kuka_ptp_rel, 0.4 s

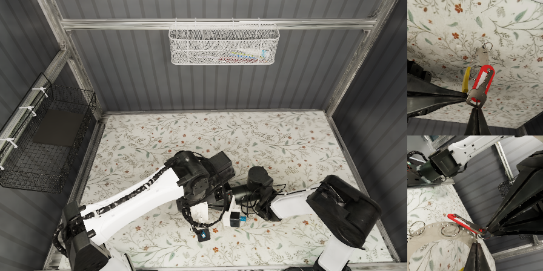R joints 41 101 36 62 -60 -67, 188 60 172, -21 98 -2, 45 12 89, 2. L joints -58 89 89 -85 -10 110, 177 85 204, 18 3 -98, -22 98 -1, 2. Camera -121 56 884, 63 0 -77, -2 -100 -1

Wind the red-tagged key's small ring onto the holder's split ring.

R: PTP_REL {A1 0.14, A2 0.09, A3 -0.18, A4 0.68, A5 0.04, A6 0.51}
R: GRIP(0.0)
L: PTP_REL {A1 0.06, A2 0.07, A3 0.09, A4 0.00, A5 -0.04, A6 0.06}
L: GRIP(0.0)
